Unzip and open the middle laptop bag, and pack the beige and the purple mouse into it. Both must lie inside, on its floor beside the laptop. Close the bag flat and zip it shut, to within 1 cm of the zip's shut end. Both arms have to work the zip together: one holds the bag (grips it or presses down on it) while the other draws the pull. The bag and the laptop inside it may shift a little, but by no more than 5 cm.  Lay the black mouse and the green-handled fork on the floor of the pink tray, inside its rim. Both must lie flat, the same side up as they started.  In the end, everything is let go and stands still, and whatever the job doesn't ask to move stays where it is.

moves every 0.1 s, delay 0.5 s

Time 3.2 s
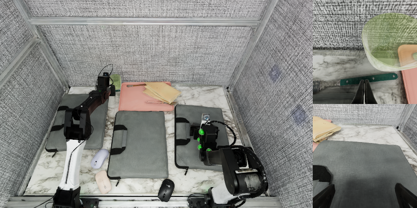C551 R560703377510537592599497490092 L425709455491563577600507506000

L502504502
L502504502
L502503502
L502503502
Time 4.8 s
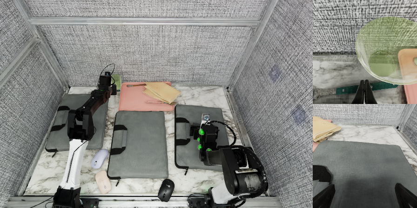C551 R560703377510537592599497490092 L426710458490561578599509506000

L501504502
L502507504
L504509505
L505510505499500500500
L504511502498500500500
L505512500497500500500
L504513498497500500500
L503514498497500500500
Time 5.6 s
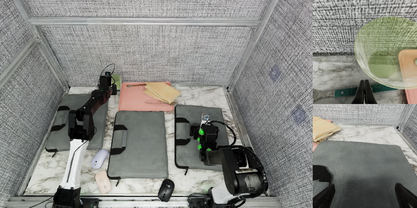C551 R560703377510537592599497490092 L426711459490561579599509506000

L503515497
L503519496496500500500
L503519495496500500500
L503519495496500500500
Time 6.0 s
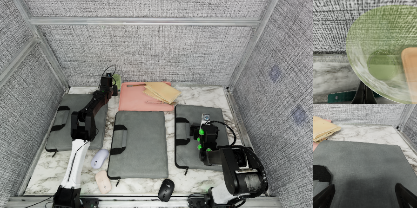C551 R560703377510537592599497490092 L426715460490562577599509506000

L503517490496500500500
L504516486497500499500
L505517480496500499500
L506517474494500499500
